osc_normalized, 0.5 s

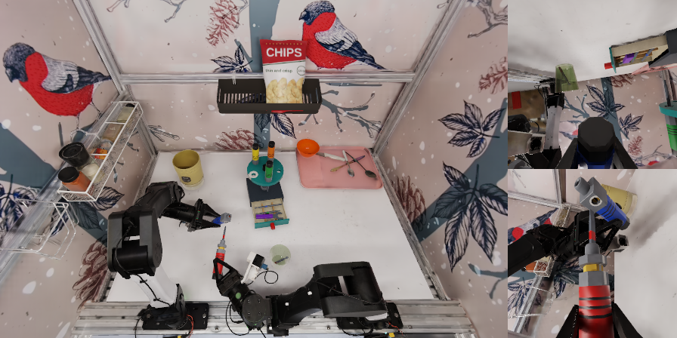R 113 164 162, 79 61 2, 15 -17 -97, 26. L 266 185 140, -4 -89 -45, 98 -12 15, 26. Camera -131 57 885, 65 0 -76, 0 -100 0

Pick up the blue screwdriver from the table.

[0.004, -0.003, -0.003, 0.000, 0.000, 0.000, 1.00, -0.001, -0.002, 0.005, -0.006, 0.010, 0.007, 1.00]
